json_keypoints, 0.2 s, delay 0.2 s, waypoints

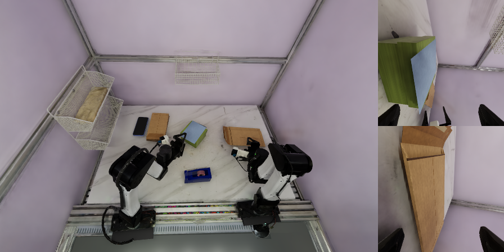R 340 -349 60, 94 -12 -32, 32 -4 95, 92. L 368 43 115, 78 -61 -14, 12 -9 99, 92. Camera -115 77 875, 61 -8 -79, -9 -100 3
{"right": {"points": [226.8, -334.4, 98.4, 321.9, -346.3, 7.2, 357.3, -350.8, 112.8]}, "left": {"points": [275.0, 116.1, 132.4, 374.8, 37.9, 170.3, 361.8, 47.5, 59.7]}}

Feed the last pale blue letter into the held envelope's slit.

{"right": {"points": [233.6, -330.7, 92.3, 327.6, -342.4, -0.3, 364.4, -347.0, 105.8]}, "left": {"points": [283.3, 106.3, 122.2, 383.5, 29.0, 161.1, 370.9, 38.0, 50.2]}}
